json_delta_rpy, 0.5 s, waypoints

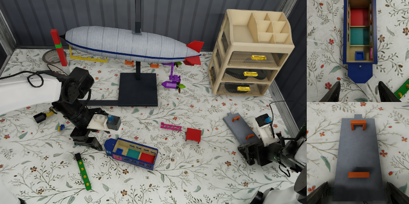R 243 -382 14, 65 23 -72, 34 -94 1, 87. L 243 113 59, -16 -48 -86, -95 32 -1, 58. Camera -122 2 696, 63 -6 -78, -4 -100 5

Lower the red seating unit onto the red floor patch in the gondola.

{"right": {"position": {"x": -19.8, "y": -7.4, "z": 25.9}, "rotation": {"roll": -0.2, "pitch": -0.4, "yaw": 0.4}}, "left": {"position": {"x": 0.0, "y": 0.0, "z": 0.1}, "rotation": {"roll": 0.0, "pitch": -0.1, "yaw": 0.0}}}
